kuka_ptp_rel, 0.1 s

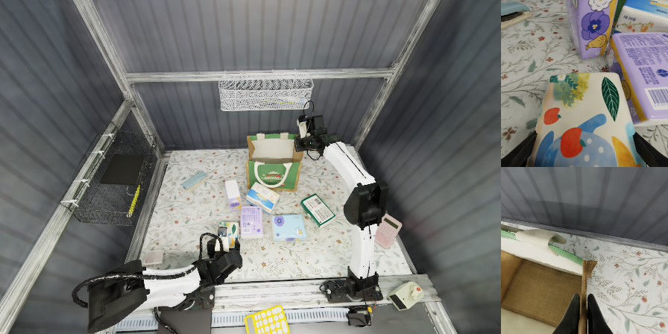R joints 12 123 120 -40 2 1, 574 -180 225, 70 14 -70, 18 -98 -1, 6. L joints -66 64 7 9 -48 -40, 199 166 48, 85 -9 -51, -11 -99 0, 79. Camera -101 66 903, 62 -1 -78, -4 -100 -1

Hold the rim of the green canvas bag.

R: PTP_REL {A1 0.00, A2 -0.02, A3 -0.05, A4 0.05, A5 -0.01, A6 -0.02}
R: GRIP(1.2)
L: PTP_REL {A1 -0.22, A2 -0.74, A3 0.63, A4 -1.67, A5 -0.43, A6 -0.49}
L: GRIP(37.1)
